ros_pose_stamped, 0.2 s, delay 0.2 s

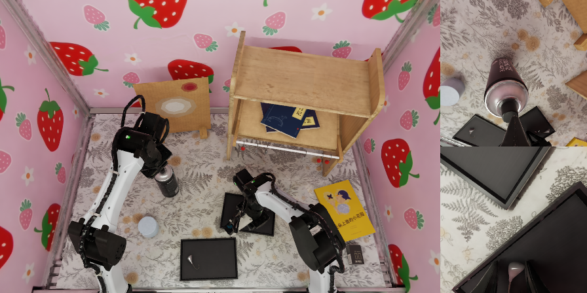R 252 -104 23, -24 10 -97, 79 60 -14, 32. L 395 191 218, 19 -5 -98, 71 -68 18, 0. Camera 0 0 1085, 47 0 -88, -1 -100 0
right_pose: {position: {x: 0.2517, y: -0.1042, z: 0.0229}, orientation: {x: -0.449, y: -0.884, z: 0.011, w: 0.131}}
right_gripper: {position: 0.0322}
left_pose: {position: {x: 0.3947, y: 0.1915, z: 0.2181}, orientation: {x: 0.913, y: 0.395, z: 0.078, w: 0.064}}
left_gripper: {position: 0.0000}

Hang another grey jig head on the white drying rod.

right_pose: {position: {x: 0.2714, y: -0.0812, z: 0.0576}, orientation: {x: -0.464, y: -0.885, z: 0.026, w: 0.015}}
right_gripper: {position: 0.0323}
left_pose: {position: {x: 0.3946, y: 0.1913, z: 0.2181}, orientation: {x: 0.913, y: 0.394, z: 0.078, w: 0.064}}
